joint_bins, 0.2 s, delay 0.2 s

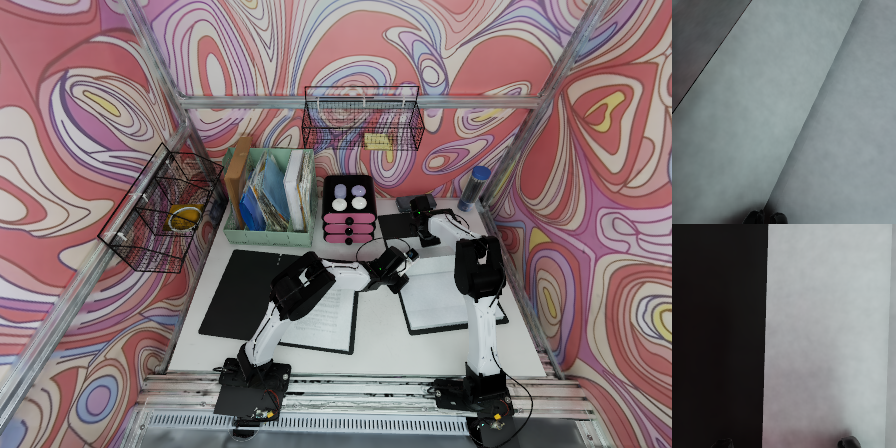R joints 14 133 104 -40 26 91, 522 -246 25, 41 -35 -84, -91 -21 -35, 43. L joints -51 125 78 3 3 1, 343 -133 22, 41 -58 -70, -80 -59 2, 2. Camera -143 38 891, 63 8 -77, 9 -100 -2

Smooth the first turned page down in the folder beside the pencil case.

128 128 128 128 128 129 117 130 122 119 131 129 130 4
